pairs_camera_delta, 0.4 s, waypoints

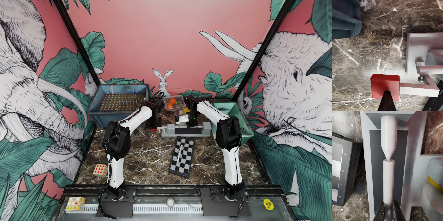R 159 110 946, -12 65 75, -2 -76 65, 11. L -80 116 905, -1 53 85, 100 0 1, 0. Camera 879, 0 -64 -77

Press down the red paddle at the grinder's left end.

R: position x=+0 y=+0 z=+1 rotation rx=+0.3 ry=+0.0 rz=+0.0 grip=-11 | L: position x=-10 y=+23 z=+37 rotation rx=+0.1 ry=-0.1 rz=-0.2
